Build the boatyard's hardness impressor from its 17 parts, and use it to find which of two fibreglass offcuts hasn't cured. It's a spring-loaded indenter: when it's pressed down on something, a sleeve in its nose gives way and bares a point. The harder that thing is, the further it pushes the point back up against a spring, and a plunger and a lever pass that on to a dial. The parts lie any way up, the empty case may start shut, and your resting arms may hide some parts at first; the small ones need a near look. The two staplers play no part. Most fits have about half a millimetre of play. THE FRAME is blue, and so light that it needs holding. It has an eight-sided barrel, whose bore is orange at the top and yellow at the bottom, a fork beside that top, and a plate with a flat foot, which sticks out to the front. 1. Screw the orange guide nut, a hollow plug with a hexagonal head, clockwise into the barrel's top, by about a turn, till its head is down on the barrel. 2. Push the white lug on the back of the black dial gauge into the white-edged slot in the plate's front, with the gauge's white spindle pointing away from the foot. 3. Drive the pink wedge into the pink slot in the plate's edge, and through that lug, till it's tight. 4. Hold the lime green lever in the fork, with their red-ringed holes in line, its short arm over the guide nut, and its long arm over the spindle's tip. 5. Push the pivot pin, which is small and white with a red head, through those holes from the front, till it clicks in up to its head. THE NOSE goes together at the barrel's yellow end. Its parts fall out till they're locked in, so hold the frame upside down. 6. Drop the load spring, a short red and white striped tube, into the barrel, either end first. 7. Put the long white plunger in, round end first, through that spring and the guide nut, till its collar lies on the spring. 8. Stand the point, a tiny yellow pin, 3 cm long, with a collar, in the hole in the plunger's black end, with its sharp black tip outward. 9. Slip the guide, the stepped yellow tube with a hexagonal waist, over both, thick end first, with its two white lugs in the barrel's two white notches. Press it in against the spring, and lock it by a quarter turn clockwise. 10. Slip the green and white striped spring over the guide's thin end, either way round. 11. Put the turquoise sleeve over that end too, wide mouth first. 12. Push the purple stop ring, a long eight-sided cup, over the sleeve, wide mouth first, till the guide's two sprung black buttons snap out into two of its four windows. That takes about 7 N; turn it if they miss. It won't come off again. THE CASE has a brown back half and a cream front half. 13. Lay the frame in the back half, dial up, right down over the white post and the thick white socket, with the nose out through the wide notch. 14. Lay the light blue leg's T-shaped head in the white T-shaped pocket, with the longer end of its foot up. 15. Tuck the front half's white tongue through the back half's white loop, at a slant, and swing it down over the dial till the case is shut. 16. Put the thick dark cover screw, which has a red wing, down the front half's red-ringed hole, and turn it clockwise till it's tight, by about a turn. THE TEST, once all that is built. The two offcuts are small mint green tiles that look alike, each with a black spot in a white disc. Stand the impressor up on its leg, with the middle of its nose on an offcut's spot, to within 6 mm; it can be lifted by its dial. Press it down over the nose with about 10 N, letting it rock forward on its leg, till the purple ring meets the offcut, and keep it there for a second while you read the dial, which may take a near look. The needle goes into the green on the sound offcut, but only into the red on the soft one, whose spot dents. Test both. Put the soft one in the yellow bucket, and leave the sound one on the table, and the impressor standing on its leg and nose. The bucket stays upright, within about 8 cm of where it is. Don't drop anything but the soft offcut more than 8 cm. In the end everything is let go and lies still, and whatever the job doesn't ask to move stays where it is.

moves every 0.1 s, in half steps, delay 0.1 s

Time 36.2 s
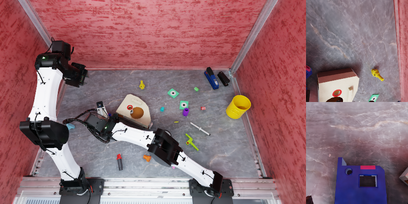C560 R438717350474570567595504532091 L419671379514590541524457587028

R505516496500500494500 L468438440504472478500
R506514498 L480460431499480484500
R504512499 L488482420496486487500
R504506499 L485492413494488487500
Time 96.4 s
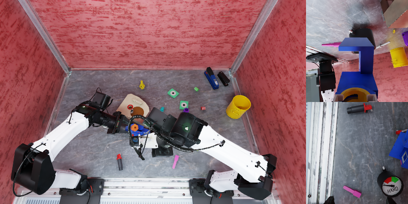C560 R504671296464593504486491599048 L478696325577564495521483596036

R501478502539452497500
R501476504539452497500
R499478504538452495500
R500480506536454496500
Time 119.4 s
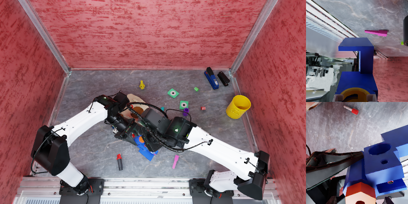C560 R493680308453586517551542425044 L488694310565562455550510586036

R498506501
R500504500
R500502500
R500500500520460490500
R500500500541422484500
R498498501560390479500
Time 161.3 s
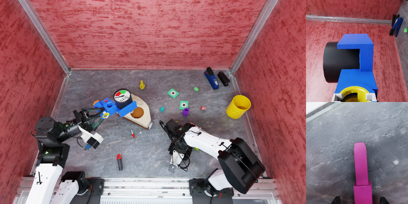C560 R535731301494598483409502542036 L457652326585500553504600494036

R495516504
R495512504
R495510504
R496510501
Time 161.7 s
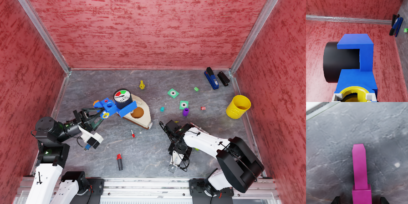C560 R534732301494598484409501542036 L457652326585500553504600494036

R498510501
R498508501
R499504502
hold
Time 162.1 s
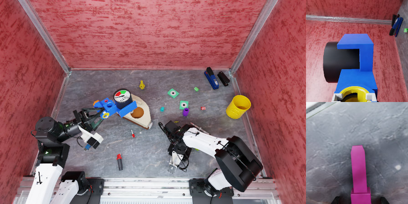C560 R534733301494599484409502542036 L457652326585500553504600494036

hold
hold
hold
R500500500500500500465
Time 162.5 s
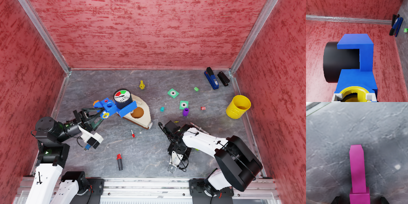C560 R534733302495599485409502542036 L457652326585500553504600494036

R500500500500500500465
R500500500500500500484
R500500500500500500484
R500500500500500500484
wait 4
R500486500
R500472500
R490450507500508500490
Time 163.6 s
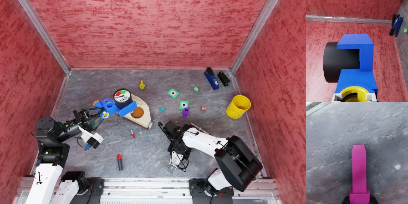C560 R534733302495599484409502542017 L457652326585500553504600494036

R478430517502516499490
R462432527504530501490
R456442529504540499490
R454460528501548498490
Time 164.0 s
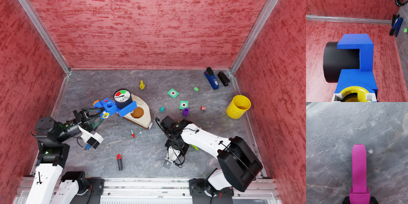C560 R529725306493599487413500550017 L457652326585500553504600494036

R451474531499552498490
R449488533498556499490
R446492538498556501490
R441498542501556502490
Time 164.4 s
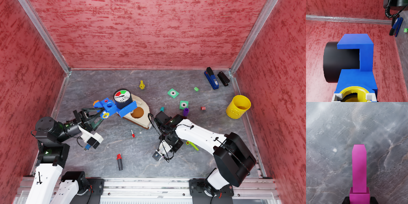C560 R521722311491599489427501569017 L457652326585500553504600494036

R435500543502556506490
R434510544502554508490
R438514545502550508490
R446512538502540508490
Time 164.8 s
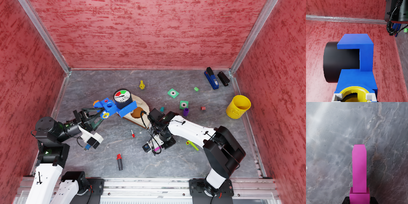C560 R514724316490599491447502585017 L457652326585500553504600494036

R458514529505530509490
R467516522505520509490
R474518518504514507490
R481522514502510506490
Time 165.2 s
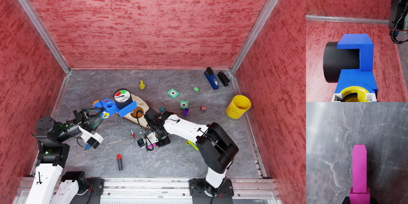C560 R509728319487599494460501592017 L457652326585500553504600494036

R486518510502506506490
R490516507502504506490
R491516505
R491520505
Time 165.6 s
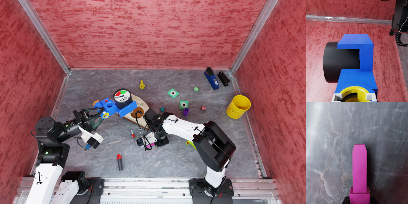C560 R508730320486599495463500593017 L457652326585500553504600494036

R492522502
R492516502
R492508502
R491502505
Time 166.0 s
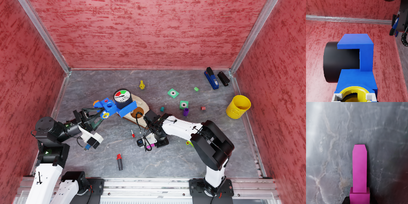C560 R508733320486599495463500593017 L457652326585500553504600495036

R492502502
R492502502
R492502502
R494502502
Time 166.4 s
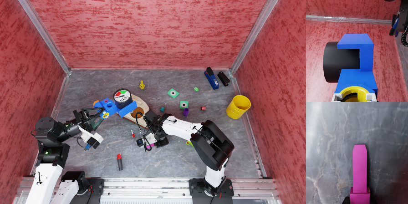C560 R507733321486599495463499593017 L457652326585500553504600495036

R496502499
hold
hold
hold
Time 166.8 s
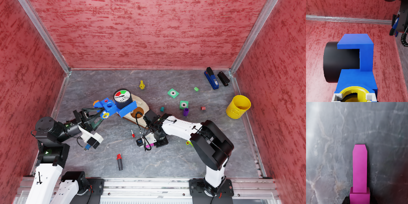C560 R507733321485599496463498593017 L457652326585500553504600495036

hold
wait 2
R500500500499500498518
R500500500500500500518
R503484503500500500516
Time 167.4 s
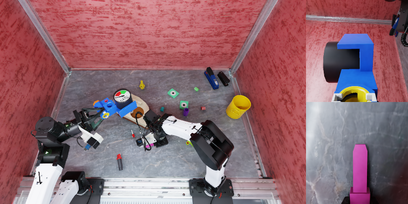C560 R507733321484599495463499593026 L457652326585500553504600495036

R506466507
R515436508495498504500
R518406513492498509500
R524406518483494521500
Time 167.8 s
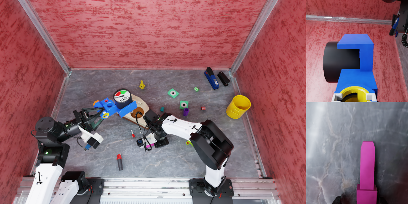C560 R508732320486599492463503593034 L457652326585500553504600495036

R530420512475492530500
R534446503469488536500
R532460497468486542500
R522466498473486549500
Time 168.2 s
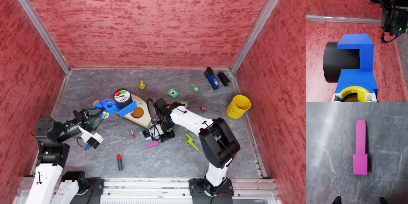C560 R513723324473594480464509593034 L457652326585500553504600495036

R516474499476490553500
R515484500480492555500
R516490498483496557500
R516498499487500558500
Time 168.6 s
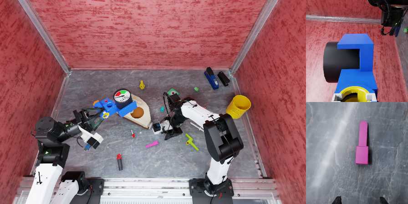C560 R518721326452583470460511591034 L457652326585500553504600495036

R514502504494502558500
R505498505501500546500
R492498502504500534500
R484496501507500525500
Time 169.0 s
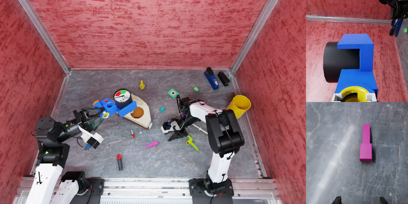C560 R522724326435568467461508592034 L457652326585500553504600495036

R484500501504500522500
R485504500503502518500
R485506500502502516500
R487506498502502514500
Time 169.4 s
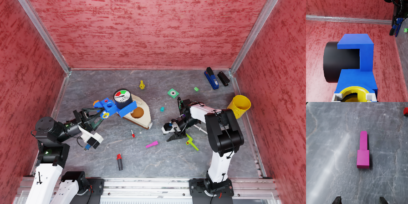C560 R520725325429562468461503592034 L457652326585500553504600495036

R487504499501502512500
R490498503503502510500
R492496502500500506500
R494494500
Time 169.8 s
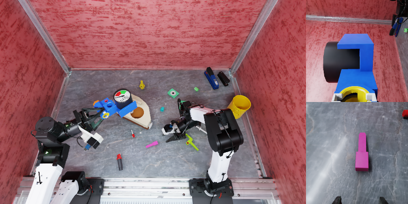C560 R519727325426560470462499592034 L457652326585500553504600495036

R496494499
R496492499
R496492501
R496492501
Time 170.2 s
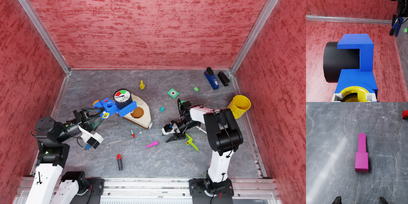C560 R518727325425559469462500592034 L457652326585500553504600495036

R498494501
R498494501
hold
hold
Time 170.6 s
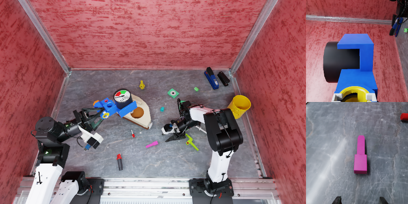C560 R518726325425558469462500592034 L457652326585500553504600495036

hold
hold
hold
hold
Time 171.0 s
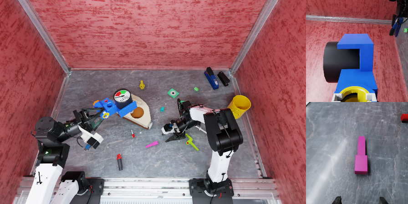C560 R518726325425558469462500592034 L457652326585500553504600495036

R484512494502502501500
R470520490
R467522487502504501500
R469522492502506501500
R473518501505508503500
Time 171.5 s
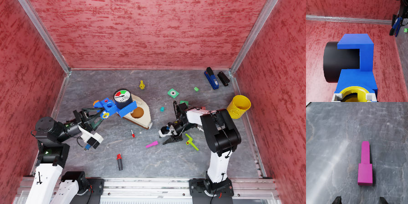C560 R514728322425558467460501592034 L457652326585500553504600495036

R476514505505508503500
R480510504505506503500
R485508504505506503500
R487508504505504503500
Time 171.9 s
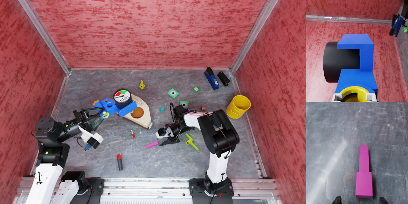C560 R511731322425558469462500592034 L457652326585500553504600495036

R486508502
R484510501
R487510498
R494508500
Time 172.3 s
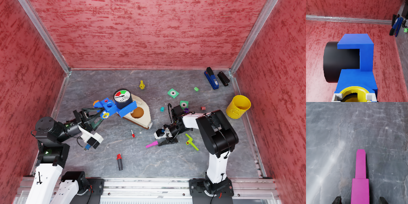C560 R508732321424558470462498592034 L457652326585500553504600495036

R498506501
R501506502
R502506499
R502506499
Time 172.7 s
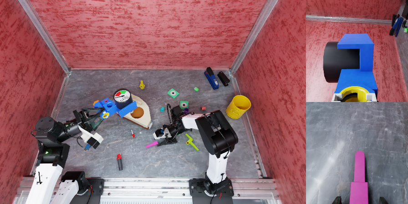C560 R508732321424558471462498593034 L458652326585500553504600495036

R502504499
hold
hold
hold
